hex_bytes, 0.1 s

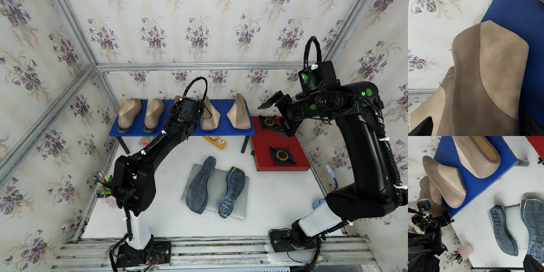R 230 396 417, -43 76 49, 59 64 -49, 94. L -112 533 589, -32 45 83, 51 82 -25, 89. Camera 789, 1 76 65, 100 -1 0

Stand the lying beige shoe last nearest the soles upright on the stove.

80080080080080080000F7F880883F8008008000DD
